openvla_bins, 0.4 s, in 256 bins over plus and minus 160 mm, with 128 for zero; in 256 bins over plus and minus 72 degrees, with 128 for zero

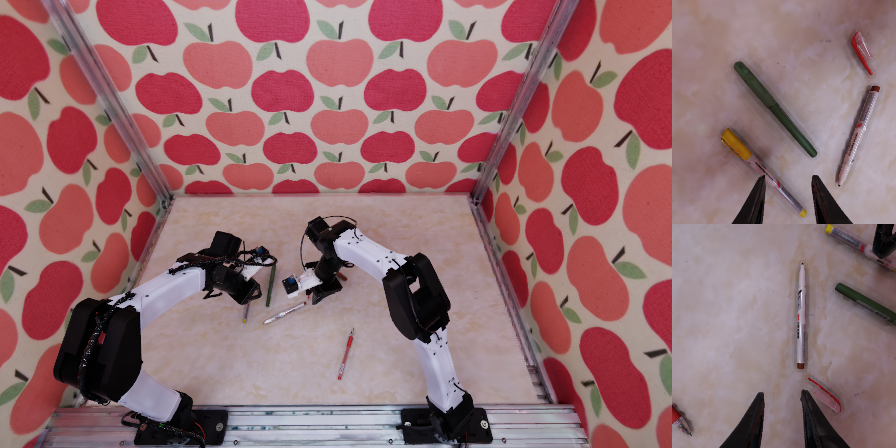R -64 199 896, -38 75 55, -50 -66 56, 31. L -231 186 913, 30 38 87, 76 46 -46, 38. Camera 886, -1 -64 -77

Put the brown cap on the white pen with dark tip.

109 135 134 128 128 128 87 118 124 124 130 168 166 121
